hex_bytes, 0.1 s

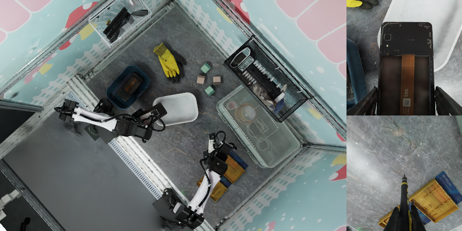R 203 1375 -124, 5 99 12, 99 -6 8, 15. L -133 1378 62, 38 86 34, 54 9 -84, 73. Camera 1517, 0 100 5, 100 0 0

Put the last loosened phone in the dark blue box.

7E680D7FD7EC812883FFF80F75680A8217FB7C8AD5
